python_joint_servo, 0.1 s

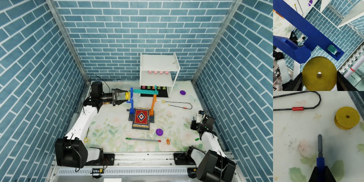R joints -30 56 19 -14 -9 -11, 237 -407 47, 62 -16 -77, -27 -96 -1, 13. L joints -5 76 64 -17 68 -103, 312 120 310, 24 -95 -18, 66 2 75, 55. Camera -122 58 892, 63 -1 -78, -1 -100 0
right.servo_j([-0.516, 0.978, 0.337, -0.246, -0.162, -0.186])
right.gripper.move(0.013)
left.servo_j([-0.089, 1.327, 1.113, -0.296, 1.189, -1.792])
left.gripper.move(0.055)

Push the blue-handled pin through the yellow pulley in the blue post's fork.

right.servo_j([-0.517, 0.976, 0.341, -0.232, -0.174, -0.189])
right.gripper.move(0.000)
left.gripper.move(0.015)
